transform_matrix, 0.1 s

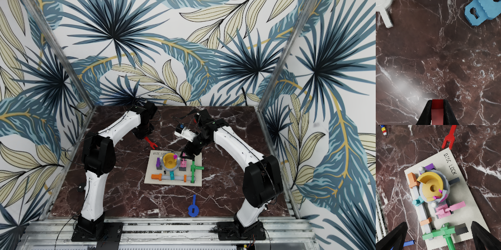R 309 -69 163, 5 58 -82, 89 -40 -23, 84. L 452 165 75, 21 17 -96, 71 -70 3, 13. Camera -113 -65 890, 62 -1 -79, -1 -100 1
right matrix: 0.462 0.886 0.045 0.309 0.712 -0.401 0.576 -0.069 0.528 -0.234 -0.816 0.163; gripper: 0.084
left matrix: 0.672 0.711 0.207 0.452 0.689 -0.703 0.175 0.165 0.270 0.025 -0.963 0.075; gripper: 0.013

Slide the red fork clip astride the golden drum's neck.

right matrix: 0.418 0.894 -0.159 0.304 0.752 -0.243 0.613 -0.089 0.510 -0.376 -0.774 0.163
left matrix: 0.770 0.592 0.239 0.461 0.579 -0.805 0.129 0.139 0.269 0.039 -0.962 0.077; gripper: 0.000
